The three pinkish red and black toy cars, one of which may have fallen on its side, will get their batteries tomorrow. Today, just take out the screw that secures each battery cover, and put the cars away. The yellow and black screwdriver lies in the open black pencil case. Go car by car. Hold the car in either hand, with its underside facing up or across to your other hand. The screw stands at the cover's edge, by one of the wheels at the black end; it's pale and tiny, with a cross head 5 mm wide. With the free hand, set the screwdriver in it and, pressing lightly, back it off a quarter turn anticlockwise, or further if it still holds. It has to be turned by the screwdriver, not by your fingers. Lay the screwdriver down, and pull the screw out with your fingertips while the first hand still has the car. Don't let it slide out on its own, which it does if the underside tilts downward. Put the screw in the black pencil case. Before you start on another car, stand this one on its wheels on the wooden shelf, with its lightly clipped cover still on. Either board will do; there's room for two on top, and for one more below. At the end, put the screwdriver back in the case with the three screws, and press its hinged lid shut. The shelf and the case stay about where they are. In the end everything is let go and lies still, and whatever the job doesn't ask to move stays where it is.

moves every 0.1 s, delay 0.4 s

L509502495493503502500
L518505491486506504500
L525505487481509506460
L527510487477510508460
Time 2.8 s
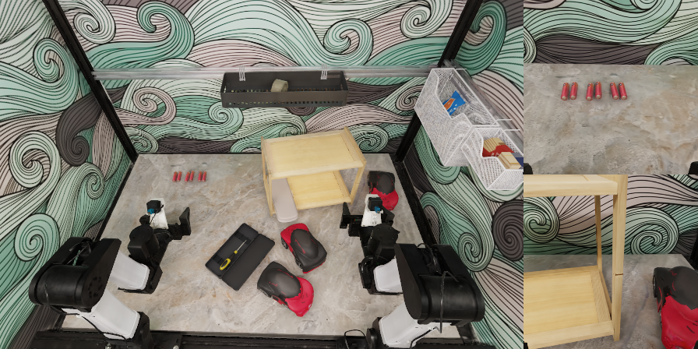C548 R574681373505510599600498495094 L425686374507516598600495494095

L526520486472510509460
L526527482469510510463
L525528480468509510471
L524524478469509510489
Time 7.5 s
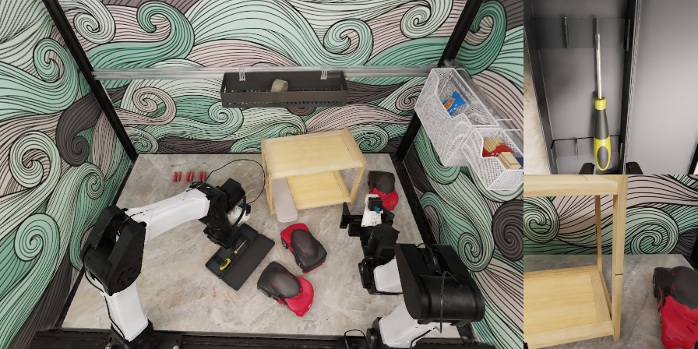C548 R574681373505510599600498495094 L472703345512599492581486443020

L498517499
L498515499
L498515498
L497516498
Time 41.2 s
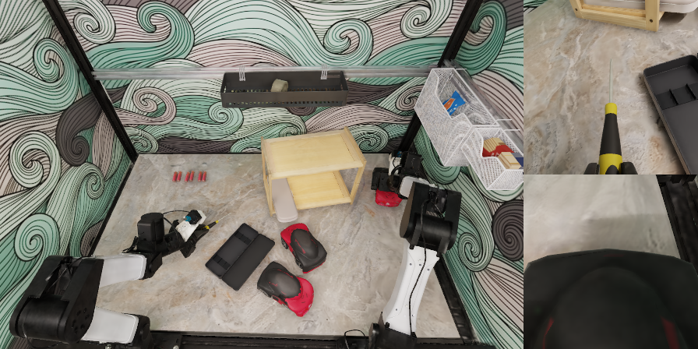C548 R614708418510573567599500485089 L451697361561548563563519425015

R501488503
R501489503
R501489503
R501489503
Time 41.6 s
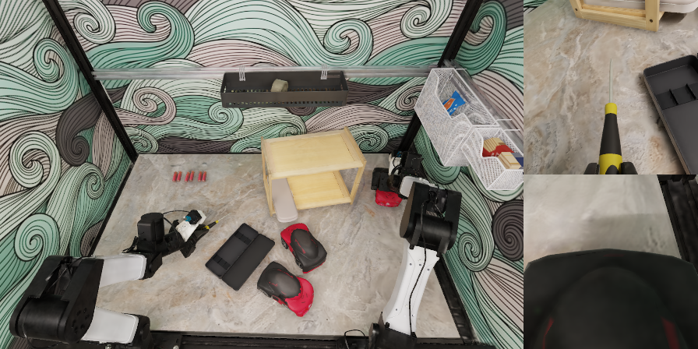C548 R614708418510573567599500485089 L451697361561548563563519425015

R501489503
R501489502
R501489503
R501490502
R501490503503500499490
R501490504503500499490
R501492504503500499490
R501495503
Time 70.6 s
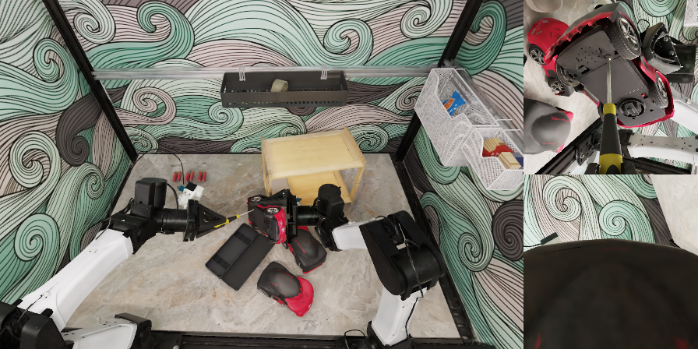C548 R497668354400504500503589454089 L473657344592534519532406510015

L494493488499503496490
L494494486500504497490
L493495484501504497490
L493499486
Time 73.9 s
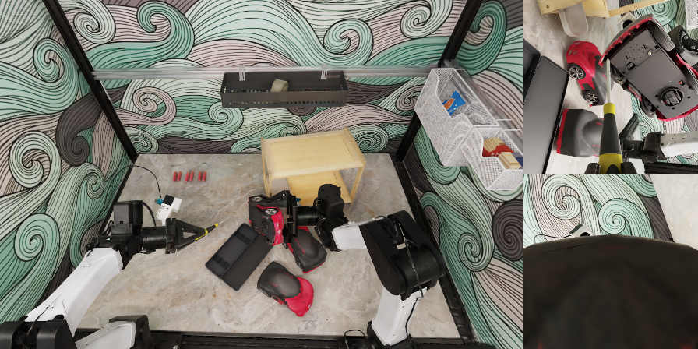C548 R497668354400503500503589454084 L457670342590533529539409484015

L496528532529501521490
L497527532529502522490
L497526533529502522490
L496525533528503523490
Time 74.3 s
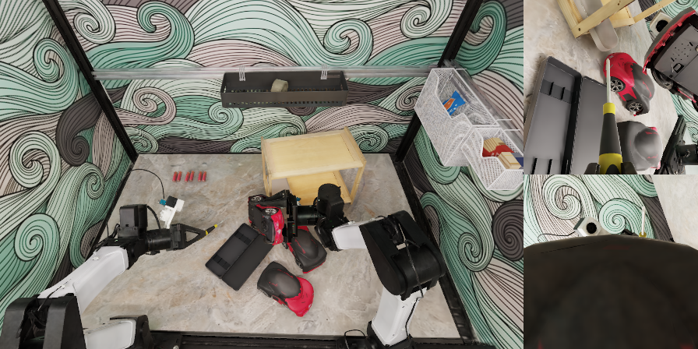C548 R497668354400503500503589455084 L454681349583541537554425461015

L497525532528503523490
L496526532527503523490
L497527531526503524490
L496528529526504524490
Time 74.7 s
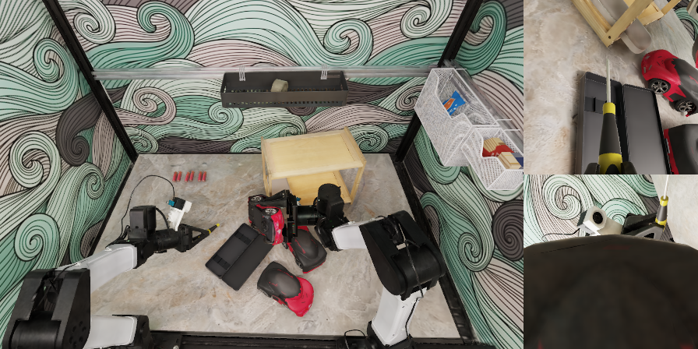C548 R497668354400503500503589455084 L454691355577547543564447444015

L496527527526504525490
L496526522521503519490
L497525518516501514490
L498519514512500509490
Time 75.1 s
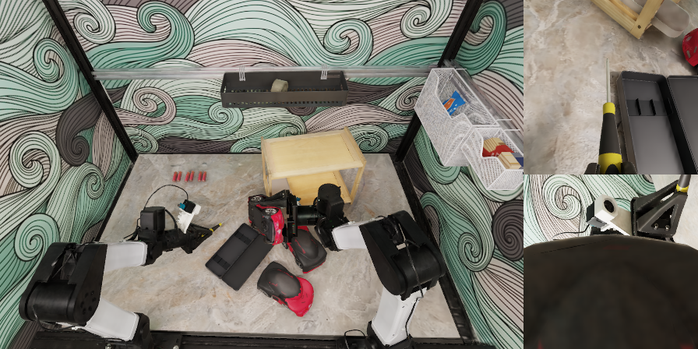C548 R497668354400503500503589455084 L454700361570552548568470433015

L499515511509499505490
L500506510508499503490
L500503508505499502490
L500502505503499502515
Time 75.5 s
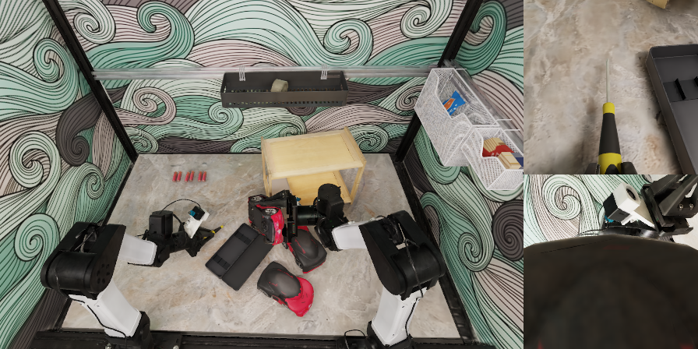C548 R497668354400503500503589454084 L453712364563556553568492427015

L500502504502499502515
L500502504502499502513
L500502504
L500502503
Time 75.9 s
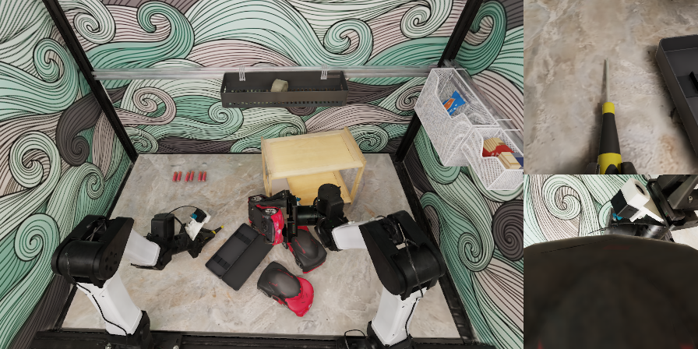C548 R497668354400503500503589454084 L453713366563554555568497426015

L500502502
L498483494499500497500
L496464486498501494500
L508445480497503488500
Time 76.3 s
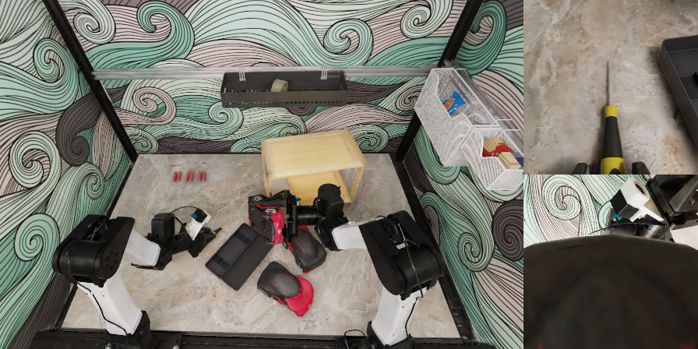C548 R497668354400503500503589454084 L453713366562554556568498427028

L521437476495505482500
L534445472489507479500
L541451471485508478500
L544448473485507477489
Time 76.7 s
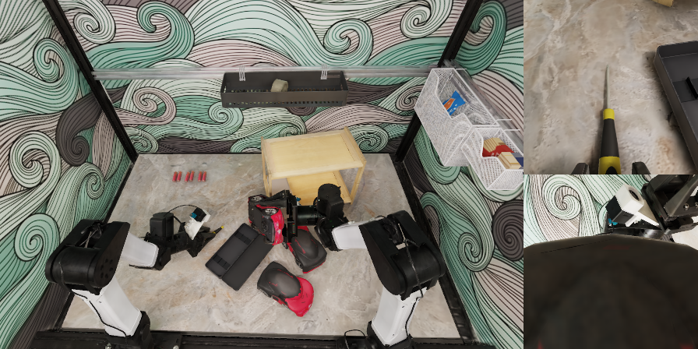C548 R497668354400503500503589454084 L453704365563550559568500426028

L542440478487506477489
L543437482488505477493
L544436484489505477500
L536454491490504482500
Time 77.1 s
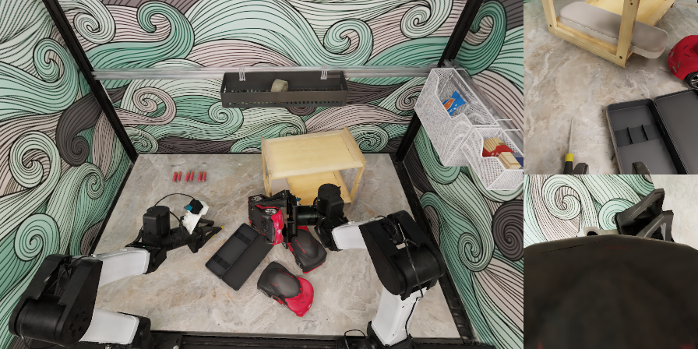C548 R497668354400503500503589454084 L462689359574542553562487423026

L524470499493501487500
L514480506495499491500
L511485508497498493500
L511484508499499494500
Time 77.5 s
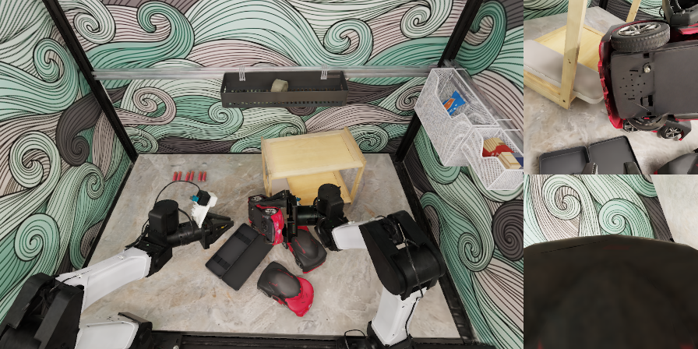C548 R497668354400503500503589454084 L478671352586529542550467420018

L511483508501499495500
L510482508502499495500
L510483508502499495500
L507484507502499495500
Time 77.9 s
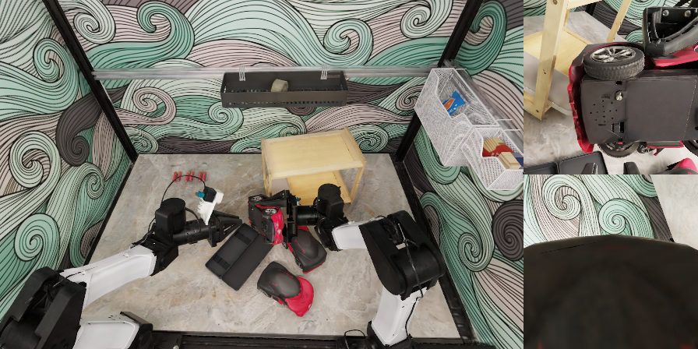C548 R497668354400503500503589454084 L482670353587527541549460422018

L504484507502499496500
L502484506502499497500
L502484505502499497500
L502485505502499497500
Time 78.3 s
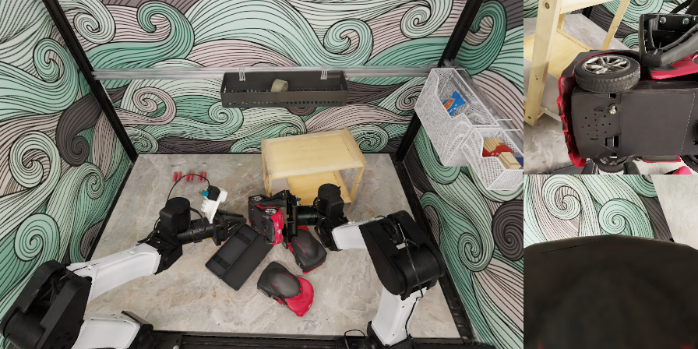C548 R497668354400503500503589454084 L485670353588525540547458422018

L501486504502499497500
L501488503502499498500
L501491502
L500494501
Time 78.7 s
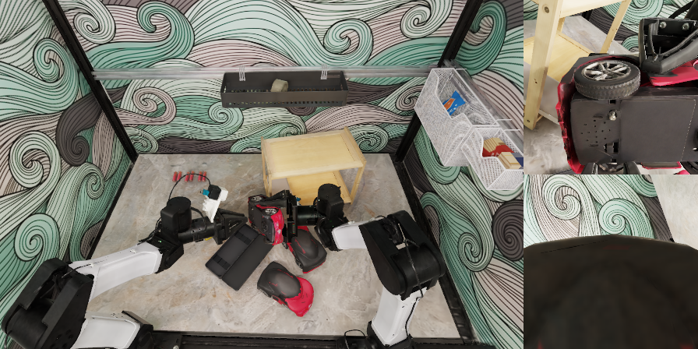C548 R497668354400503500503589454084 L485669354588525541547458423018

L500496500
L500498499
hold
hold
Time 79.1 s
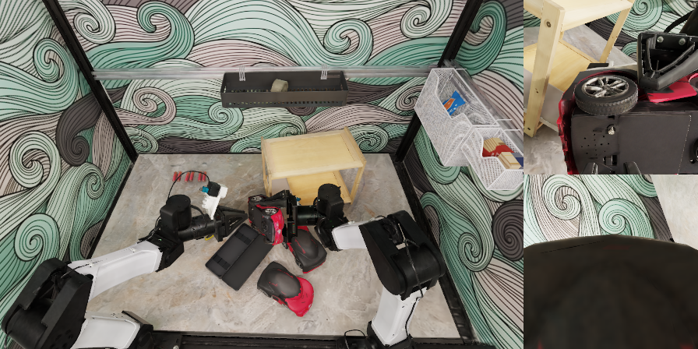C548 R497668354400503500503589454084 L485667355588522542547458423018

hold
hold
hold
L500500498500501500500
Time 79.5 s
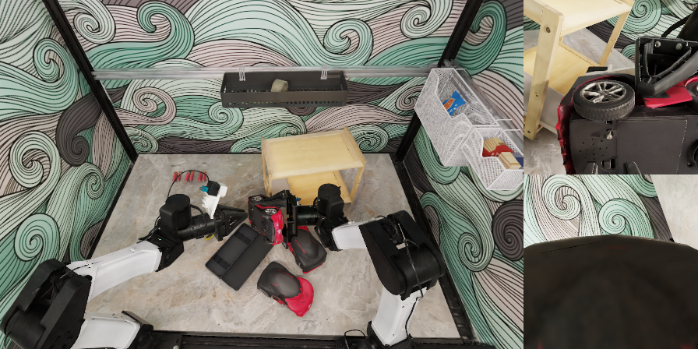C548 R497668354400503500503589454084 L486666355588522542547459422018

L501499497
L501499497
L501500498
hold
L500502499
L500502499
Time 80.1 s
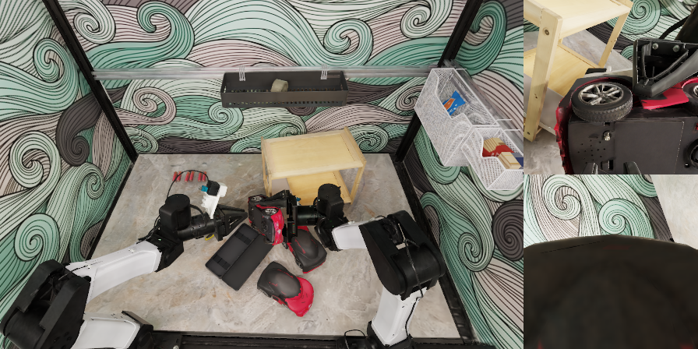C548 R497668354400503500503589454084 L486665355588521542547459422018

L500502499
hold
hold
hold
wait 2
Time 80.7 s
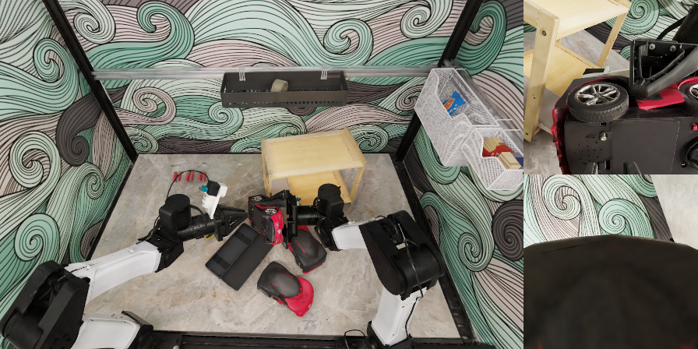C548 R497668354400503500503589454084 L486665355588522542547459422018

L501499500
L501498500501501499500
L501498500
L500498500
L501498500
L501498500
L500498500
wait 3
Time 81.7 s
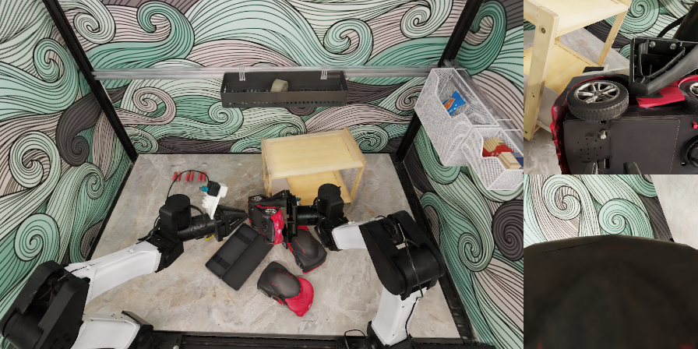C548 R497668354400503500503589454084 L486665354588522541547459422018

hold
hold
hold
hold
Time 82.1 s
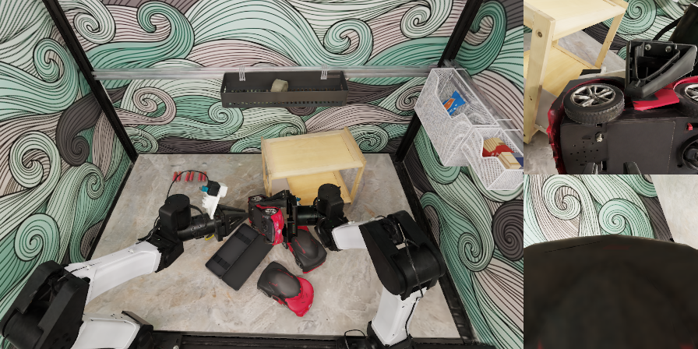C548 R497668354400503500503589454084 L486664354589520541546459421018

R496500495500498500490
R492500492500497500490
R490500489500496500490
R491500491500497500490
R492500492500497500490
R494500493
R493500492500497500490
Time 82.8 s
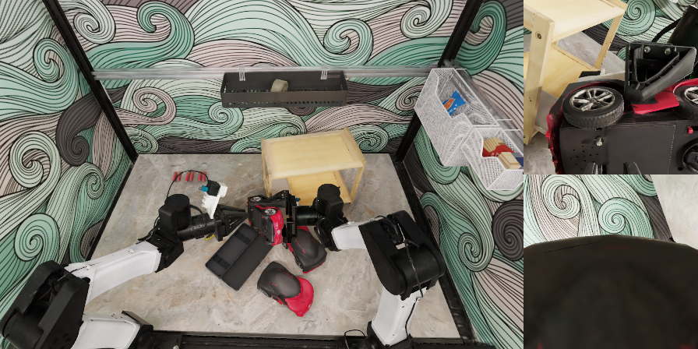C548 R495668353400503498504589454084 L486664354589520541546459421018

R493500492
R495500494
R497500496
R498500497
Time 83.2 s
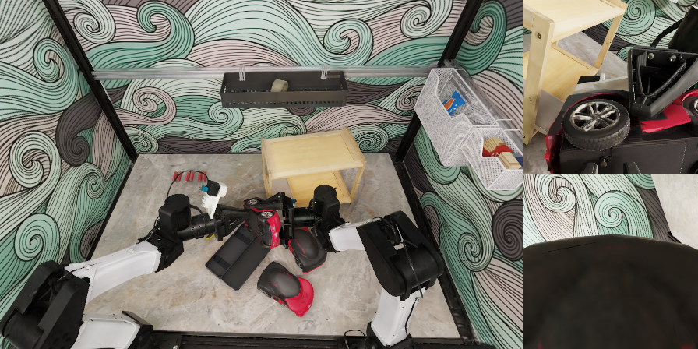C548 R494668351400503496505589455084 L486664354589520541546459421018

R498500497
R498500497 L500501500499500500483
R499500498 L500501500499500500483
R499500498 L500501500500500500494
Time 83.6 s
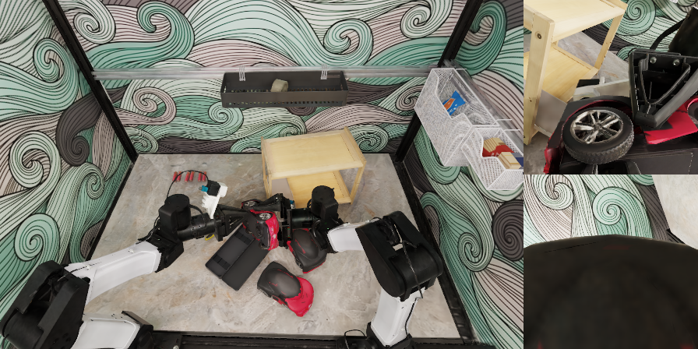C548 R493668350400503494506589455084 L486664354589520541546459421018

hold
hold
hold
L498501499
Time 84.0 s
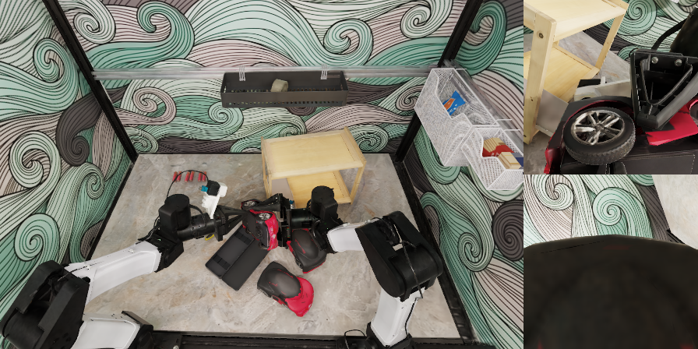C548 R492668350400503495506589455084 L486664354589520541546459421004

L496501497500499500497
L496502497
L497501496
L498501497
L498500497
L498500497
L498500497
L498500498
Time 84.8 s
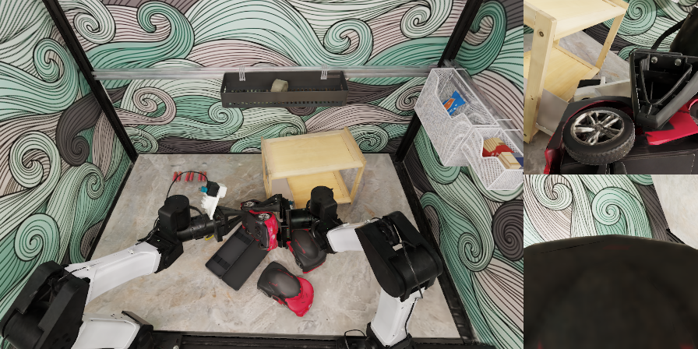C548 R492668350400504494506589454084 L486665354589520541546459421004

R502499501
R502499501
R502499501
R502499501
R502499501
R502500501
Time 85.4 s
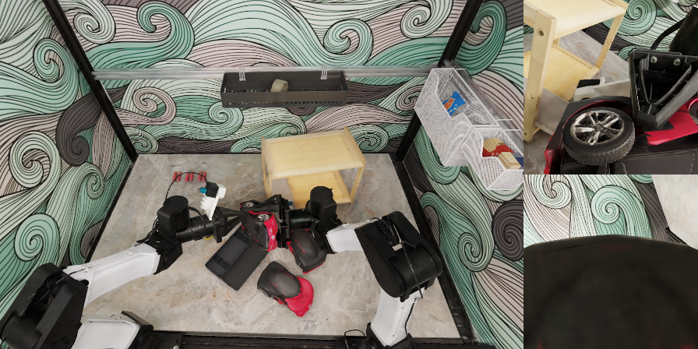C548 R492668349400504493506589454084 L485665354589520542546459421004

R502500501
L499501500
L498500499
L497499499
L497499499
L496500499501499500497
L496500499
L497500500
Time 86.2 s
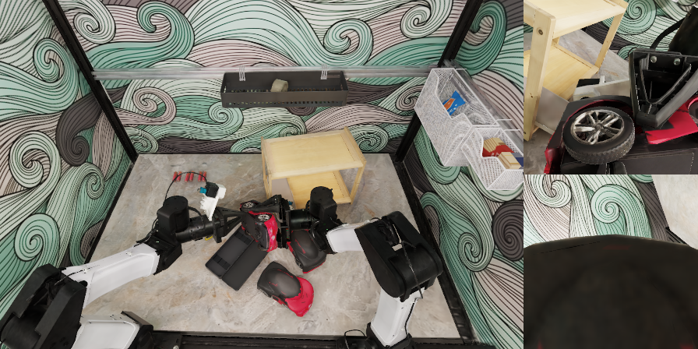C548 R492668349400503493506589455084 L485665353589521541546459421004

L498499501
L499499502
L499499502
L499498502
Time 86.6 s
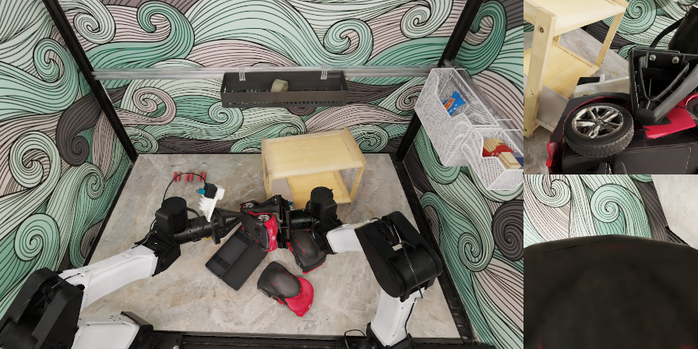C548 R492668349400503493506589455084 L484665352589521542547459422004

L499499501
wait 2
L500498501
L500498501
L500498501
L501498500
L498497499502499499497
L495497497
R508495499505503497490 L489496494502497499497
R517491497510507494490 L485494493503496499497
R527487494515511492490 L485500494502496502498
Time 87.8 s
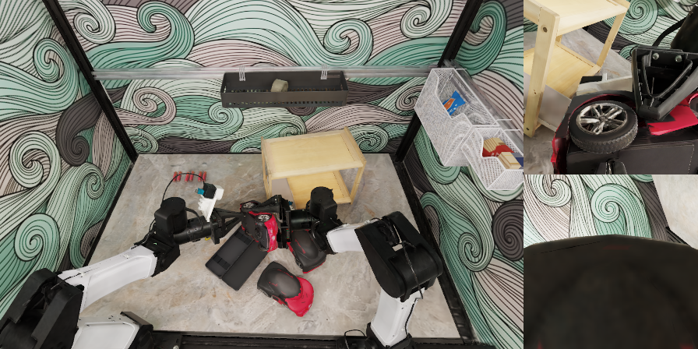C548 R492668349400503493506589455084 L484665353588520542547459422004

R531490494518513489490 L487508497499496506497
R532497496516513487490 L488516499496496510497
R532502499515513484490 L487522499494496513497
R532503503514512483490 L489525501494496514498
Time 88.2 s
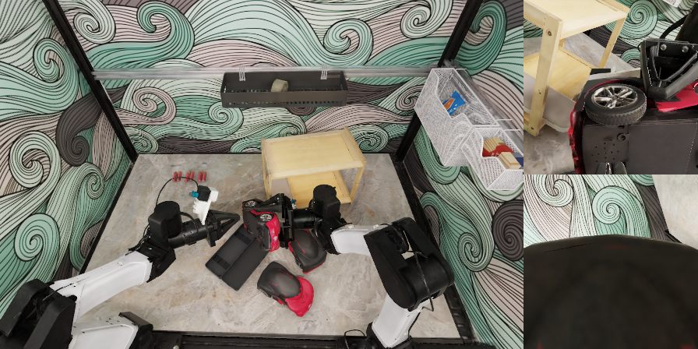C548 R496662348400506499506593463084 L480663350587517545548461422004

R531500506514512482490 L492525504495496514497
R529492511514510481490 L495525506496496514497
R529485514516509480490 L497523509497496514497
R529481516515507478490 L499523510497497514498
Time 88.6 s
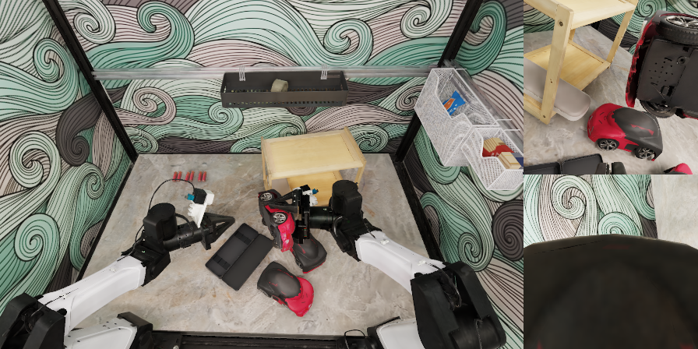C548 R505655346402513514510598481084 L477666350585524547553463424004

R529482517514506477490 L500522510497498514497
R528483517511505475490 L501522509497499515497
R527485518509505474490 L501521508498499515497
R526489520506504473490 L501521508498499515498
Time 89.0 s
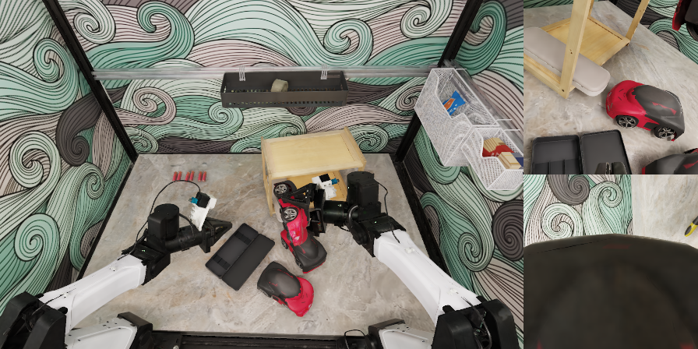C548 R515649350408525529525597495084 L474674351579537549560466428004

R527493522503504472490 L501521507498500515497
R529495525501504472490 L501521507498500515498
R530496526500504472490 L501521507498500515498
R522504517498502479490 L501515505498500511497
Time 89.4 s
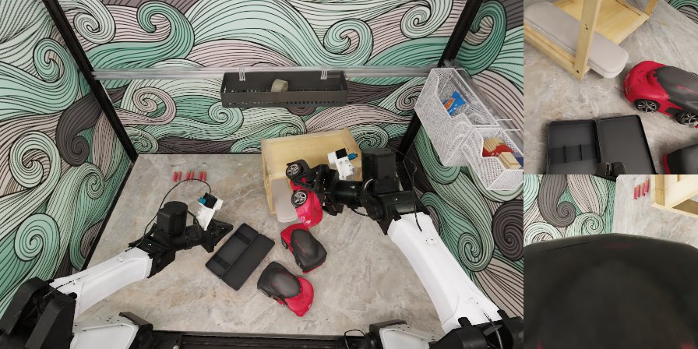C548 R523637356418538542546588509084 L474681353573548549565472430004

R522508519497502479490 L500515505498501511498
R523510523496503478490 L500515505498501511498
R519507522497502482490 L502512504498501510498
R520514527498503481490 L502513503498502510498
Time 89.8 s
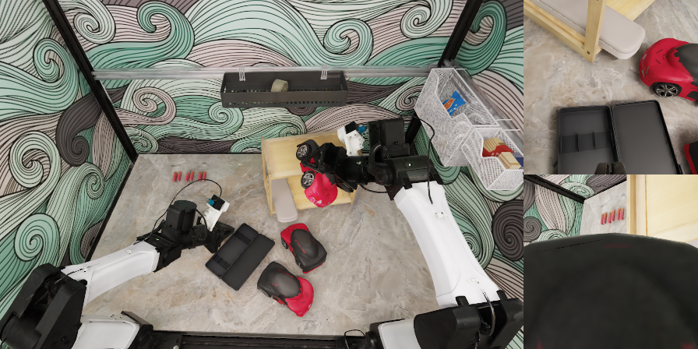C548 R531629365432553551567573512084 L474687354567558547568478430004

R521522529497503479490 L502514503498502511497
R517521527497502482490 L501512504498502510498
R516525532499501481490 L501514503498502511498
R516529532499501480490 L501515503498502511498
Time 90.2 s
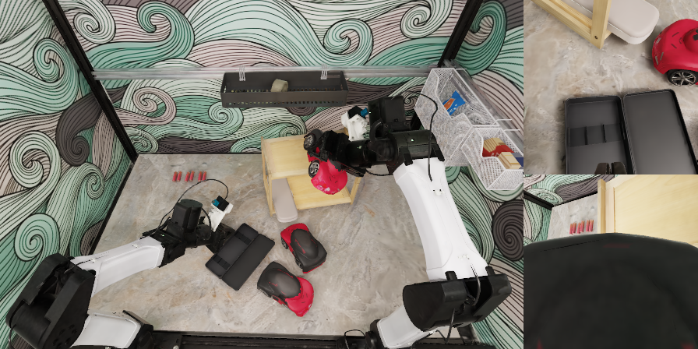C548 R537627372447565554581558510084 L474692356561564546570483430004

R515525531500500482490 L501514502498502510498
R515525537501500481490 L501515501498502511498
R515525539501498481490 L501514501498502511498
R515522539502498481490 L502513502498502511498
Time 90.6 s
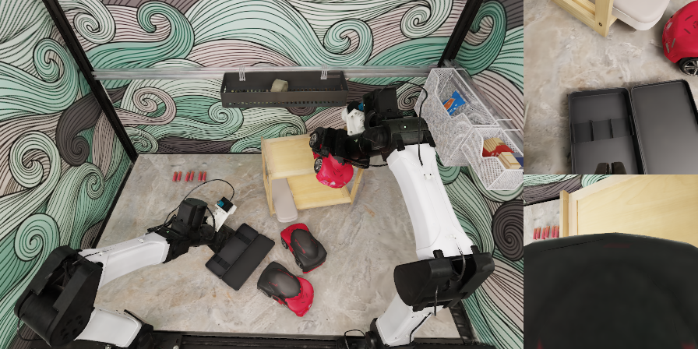C548 R543632381461574556590542507084 L474695357557570544570488430004

R515524540501497481490 L501514502497502510498
R516524541501496481490 L500515501497502510498
R516523541501495481490 L500515500497502510498
R515526538500496484490 L501515499498502509498
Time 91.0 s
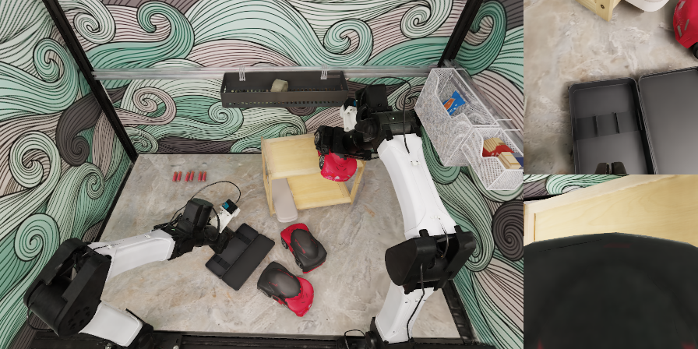C548 R548638392475578558596526508084 L474699357551575542570492429004

R513527531498496487490 L501514499498502507498
R511526526498497490490 L501513500499502506498
R510523522498498492490 L501511500499502505498
R509520517498499494490 L502508500499502504498
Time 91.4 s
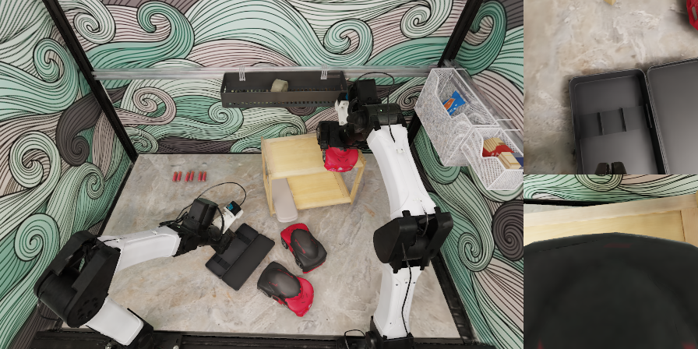C548 R551641402484579560599511511084 L474703358547578541570495428004

R506519514498499496490 L502507501500501504498
R504519512498499497490 L503508501500501503498
R503520511 L503509501500501503498
R502522512 L503509500499502503498
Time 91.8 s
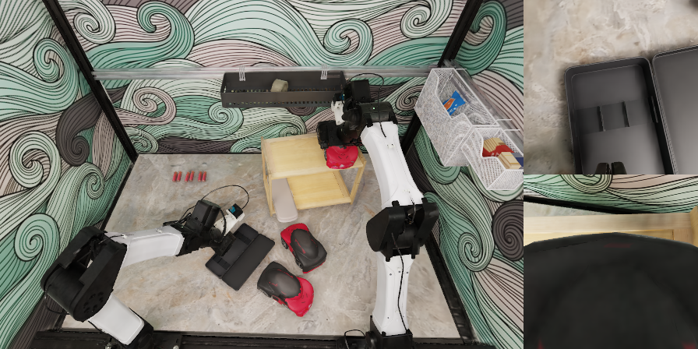C548 R553647410490580559599502515084 L473706357544581539569497428004

R502525513 L502510499499502504498
R502525512 L502510498499502504498
R502523512 L502509499499501503498
R502521511 L502507499500501503498
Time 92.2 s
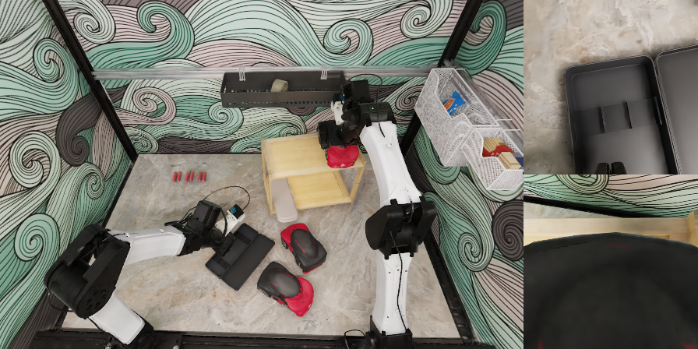C548 R554648411490580559599501515084 L473708358544581539569498428004

R502517509 L502506498499501503498
R502517509 L502506498499501503498
R502517508 L501506497499501503498
R502517508 L501506497499501503498
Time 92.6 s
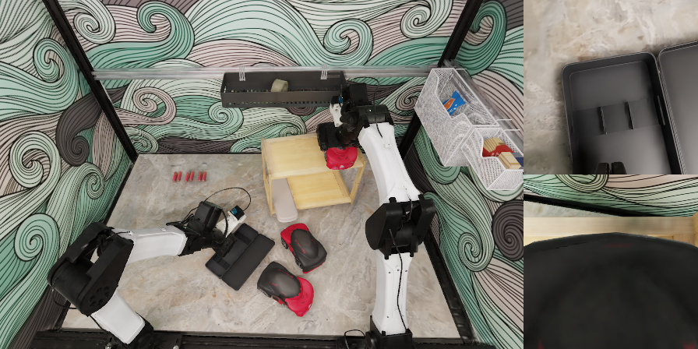C548 R554650412490580559599500516084 L473709358543581539569498427004

R502516506 L501505498
R502512504 L500503499
R501505501
hold
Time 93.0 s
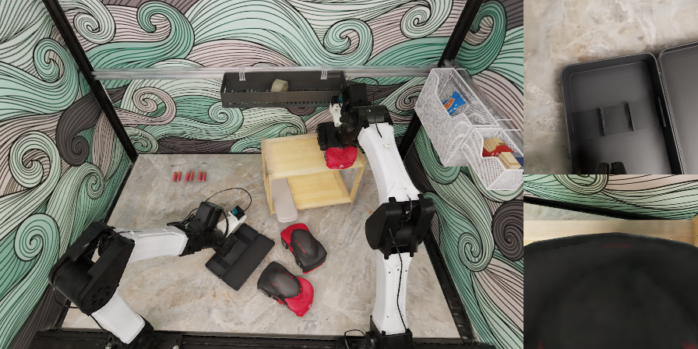C548 R554651413491580559599500516084 L474710358542582539568499427004

hold
hold
R500498499
hold
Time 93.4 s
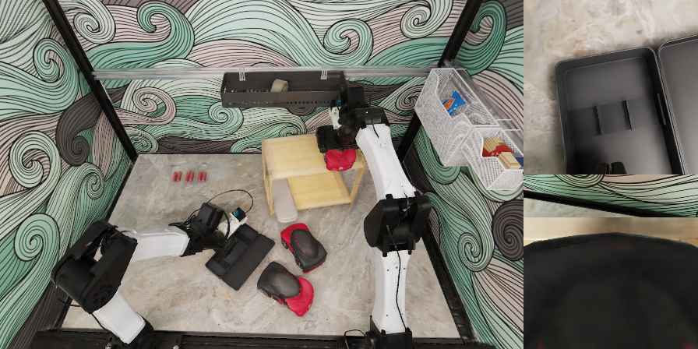C548 R554655414491581558599500516084 L474711357541582539568500427004

R500498499
hold
hold
R500498499
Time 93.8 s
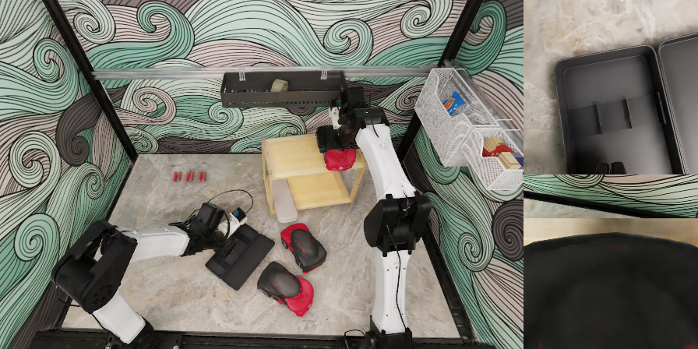C548 R554655414491581558599500516084 L474711357541583538568500427004

hold
hold
hold
hold
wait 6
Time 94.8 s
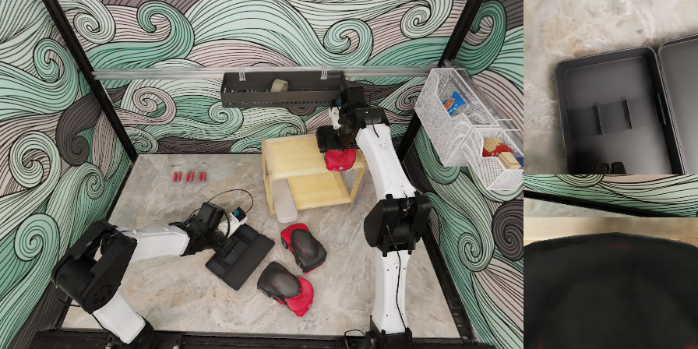C548 R554655414491581557599500516084 L474711357541583538568500427004

R500500500500500501514 L501500500500500500514
R500500500500500501512 L501500500500500500513
R500500500500500501510 L500500500500500500510
hold
R500502499
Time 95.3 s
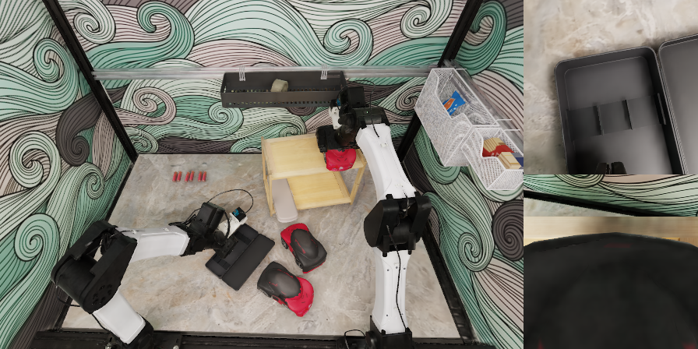C548 R554655414491581557599500516084 L474711357541583538568500427004

R499502499
R500496495 L500495499
R501490491 L500489499
R502482485 L500475500
